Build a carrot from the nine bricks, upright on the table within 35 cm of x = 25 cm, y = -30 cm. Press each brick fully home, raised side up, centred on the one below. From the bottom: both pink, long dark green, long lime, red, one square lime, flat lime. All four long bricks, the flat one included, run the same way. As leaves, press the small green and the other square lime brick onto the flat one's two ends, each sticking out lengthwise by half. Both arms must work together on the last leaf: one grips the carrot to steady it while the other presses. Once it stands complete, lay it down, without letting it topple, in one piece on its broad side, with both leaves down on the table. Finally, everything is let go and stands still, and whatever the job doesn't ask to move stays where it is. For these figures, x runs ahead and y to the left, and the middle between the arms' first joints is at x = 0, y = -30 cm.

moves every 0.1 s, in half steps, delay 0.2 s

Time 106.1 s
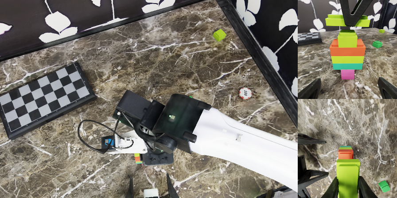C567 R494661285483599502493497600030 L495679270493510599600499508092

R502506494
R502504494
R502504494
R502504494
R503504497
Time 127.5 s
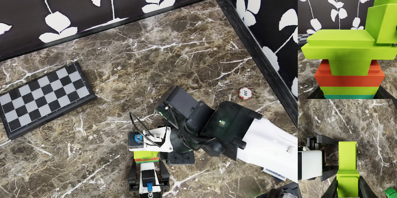C567 R500660284458591500495498600031 L493681284492510599600498508063

R507522498498500493490
R509520499498500493490
R509520499498502493490
R509518499498500493490
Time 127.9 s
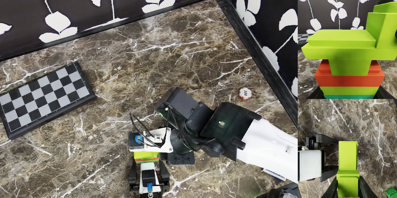C567 R500661284458591500495498600031 L493681284492510599600498508063

R509518499498500493490
R509518499498500493490
R509518499498500493490
R509518499498500493490
R509518499498500493490
R509518499498500493490
R509518499498500493490
R509518499498500493490
R509518499498500493490
R509518499498500493490
R509518499498500493490
R509518499498500493490
R509518499498500493490
R504506500498500495490
R500494500498500499490
R499494502500500500524
R499494504500500500524
R497494503500500500521
R491490507
R488478508505500508500
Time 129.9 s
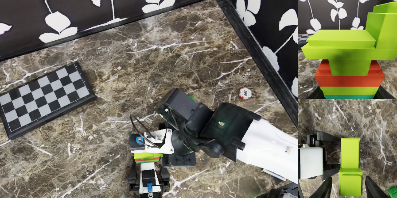C567 R502662283461592498495500600053 L493681284492510599600498508063

R488468510508500512500
R490456509511500515500
R490442509514500520500
R493428506517500523500
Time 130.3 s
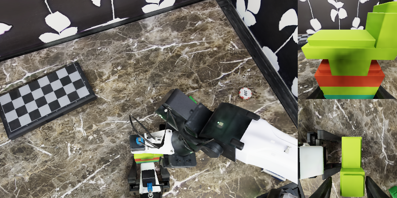C567 R502661283461592498495500600053 L493681284492510599600498508063

R497422503516500525500
R499428504512502519500
R500436506507504511500
R505452527496520505500
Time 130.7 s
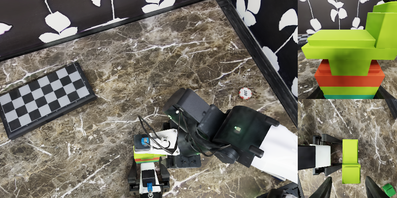C567 R503654282454589504495493600053 L493681284492510599600498508063

R508460546489536502500
R517478564482556497500
R521492570475570493500
R523498570475578493500
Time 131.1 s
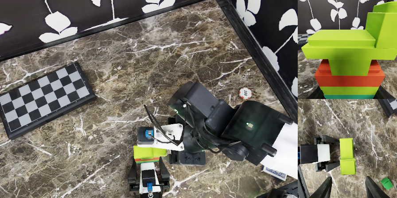C567 R505651286456590504508499600053 L493681284492510599600498508063

R523498570474584495500
R521498570478588496500
R521498570480590497500
R519500569482592496500
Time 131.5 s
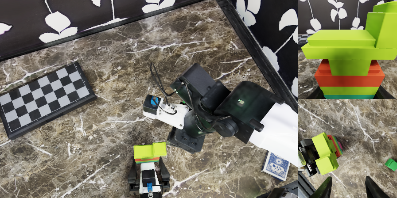C567 R510655295466594506546511588053 L493681284492510599600498508063

R519502569484592496500
R518502571486594497500
R518504571489594496500
R519504569493596497500
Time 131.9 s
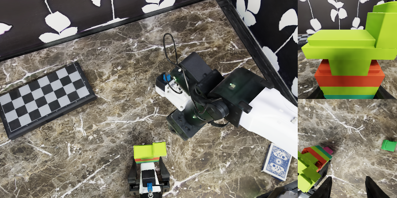C567 R514659302475597507580516558053 L493681284492510599600498508063

R521506570495596496500
R521508570497598497500
R519510573501598498500
R522512572503600497500
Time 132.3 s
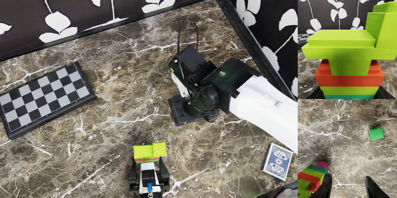C567 R518663309485599508598514516053 L493681284492510599600498508063

R521512574507600498500
R519512580511600500500
R520514584515600499500
R520520584517600500500
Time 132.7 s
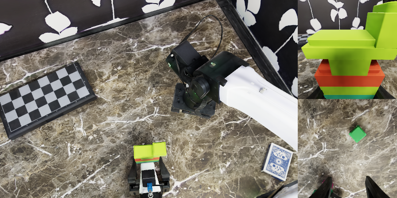C567 R522669315495599509595508470053 L493681284492510599600498508063

R519524586519598501500
R517528581521588501500
R514530578522576504500
R508528559518552503500
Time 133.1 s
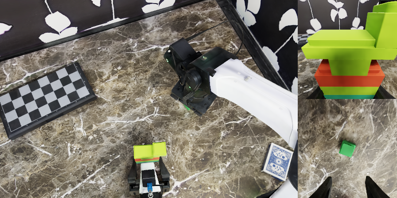C567 R525676323503599511572505431053 L493681284492510599600498508063

R508528541515532501500
R507516528511518500500
R509508522509510499500
R505498526509508499500
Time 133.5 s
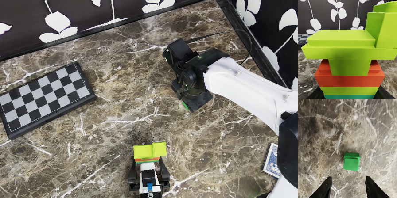C567 R525682326505599514558508419053 L493681284492510599600498508063

R506496524509506499500
R509496522507506498500
R509496522507504498500
R507498520507504498500
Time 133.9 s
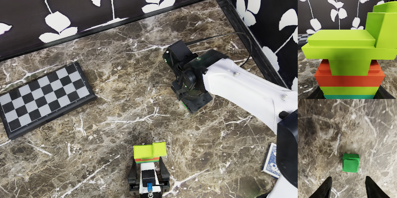C567 R525682327504599514556509418053 L493681284492510599600498508063

R503496516
R498496510
R498496506
R499496504
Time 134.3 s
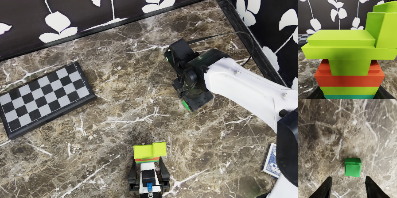C567 R527682329506598516555511417053 L493681284492510599600498508063

R497496503
R497496503
R497496501
hold
hold
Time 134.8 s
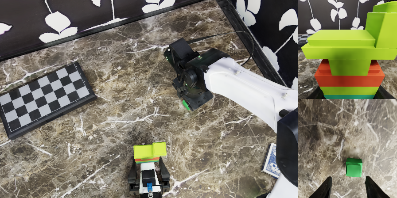C567 R526682329506598517555511417053 L493681284492510599600498508063

hold
R503516497494500498500
R506530496489500494500
R507544492486500493500
R508548490486500491500
R509538488488500493500
R506530489489500494500
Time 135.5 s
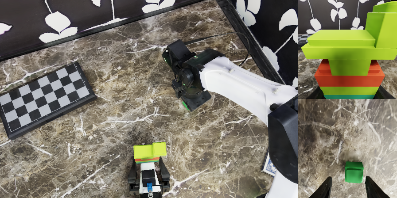C567 R527688329509599512555505417053 L493681284492510599600498508063

R505518491493500497500
R504508495
R502502494
R502500494
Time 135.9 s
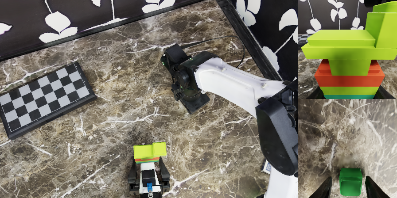C567 R528691328511599509555501416053 L493681284492510599600498508063

R502502494498500499493
R502502494498500499493
R502502494498500499460
R502502494498500499460
R504502491496500499470
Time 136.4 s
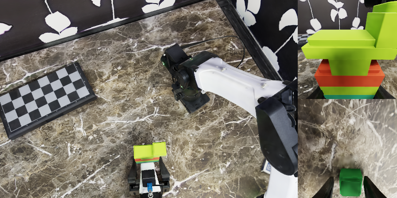C567 R528691328511599509555501416031 L493681284492510599600498508063

R506502489494500498470
R508484484493500495471
R511466481491500495490
R504430474493492497490
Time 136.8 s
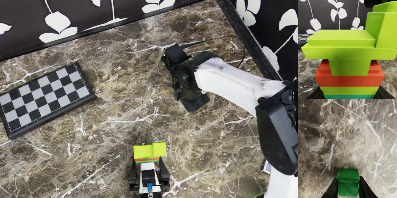C567 R528691328512599508555500416031 L493681284492510599600498508063

R493398467494484500490
R467372445497466503490
R444356426498448506490
R424364401498432506490
